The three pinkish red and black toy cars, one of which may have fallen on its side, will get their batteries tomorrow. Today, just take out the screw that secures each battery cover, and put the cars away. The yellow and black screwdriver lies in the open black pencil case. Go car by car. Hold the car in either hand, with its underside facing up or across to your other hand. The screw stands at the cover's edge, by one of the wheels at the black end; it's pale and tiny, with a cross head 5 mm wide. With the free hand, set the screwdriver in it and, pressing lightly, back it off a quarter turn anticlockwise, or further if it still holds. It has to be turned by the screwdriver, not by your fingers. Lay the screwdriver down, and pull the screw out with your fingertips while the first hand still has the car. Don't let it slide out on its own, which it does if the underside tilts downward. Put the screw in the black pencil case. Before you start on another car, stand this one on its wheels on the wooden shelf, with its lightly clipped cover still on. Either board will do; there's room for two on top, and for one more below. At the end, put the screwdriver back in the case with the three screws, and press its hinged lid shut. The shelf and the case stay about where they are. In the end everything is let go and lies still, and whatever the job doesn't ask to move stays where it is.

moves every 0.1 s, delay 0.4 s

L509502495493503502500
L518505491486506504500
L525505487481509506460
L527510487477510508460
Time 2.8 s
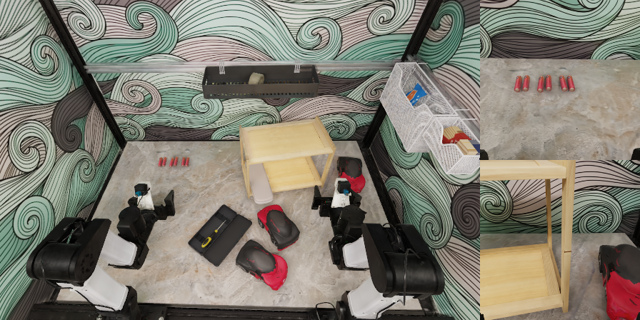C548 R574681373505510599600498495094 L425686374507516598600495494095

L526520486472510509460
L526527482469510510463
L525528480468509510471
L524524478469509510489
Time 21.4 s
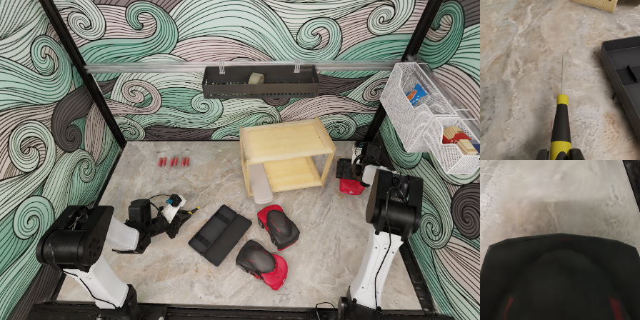C548 R607704408511575565598500483087 L449705364564547561567505426015

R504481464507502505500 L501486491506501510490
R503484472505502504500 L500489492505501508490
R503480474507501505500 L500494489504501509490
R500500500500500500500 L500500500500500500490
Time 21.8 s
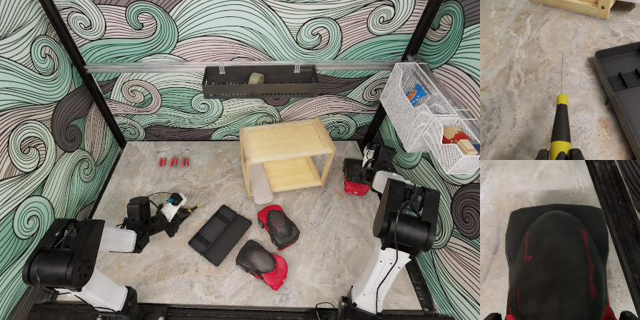C548 R611696398514572568597503477072 L450702362562549561566510425015

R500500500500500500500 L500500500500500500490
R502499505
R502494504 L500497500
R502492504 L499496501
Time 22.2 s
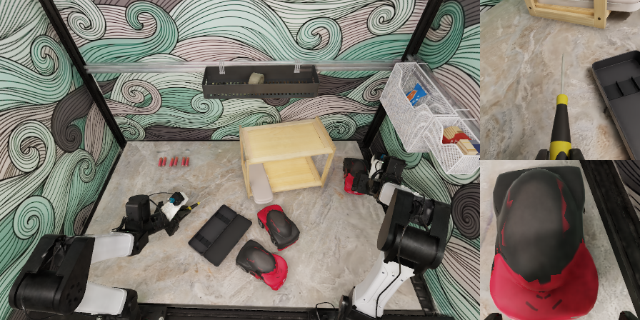C548 R612697387513573568596507474072 L451696361560548564564519425015

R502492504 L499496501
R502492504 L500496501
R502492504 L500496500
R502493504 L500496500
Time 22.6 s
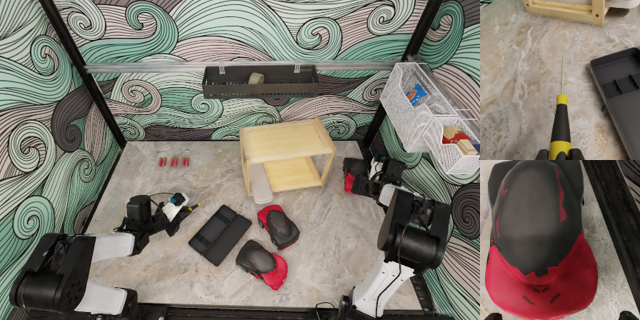C548 R612698388513574566596507474072 L451698361560549563564518425015

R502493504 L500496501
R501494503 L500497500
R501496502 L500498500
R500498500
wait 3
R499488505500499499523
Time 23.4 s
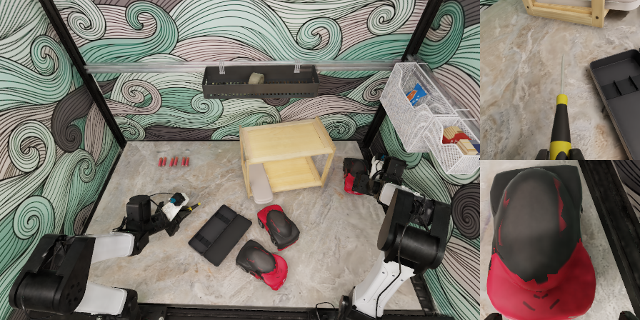C548 R613697389514573567596506474072 L451697361561548563563519425015

R498477510500498498523
R498473521501497497514
R496477528501496496500
R495491519499497497500
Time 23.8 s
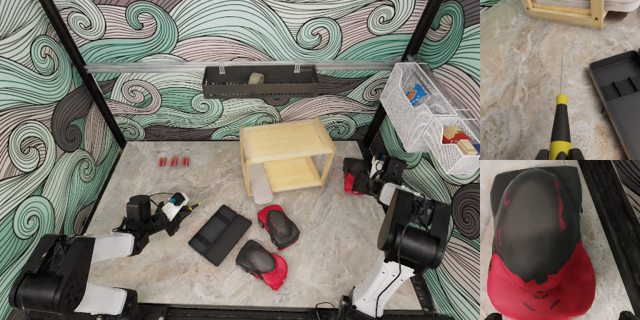C548 R613697389514573567596506473081 L451697361561548563563519425015

R495507518496497498500
R496517515494498499500
R497517518495497499500
R497512514497498499500
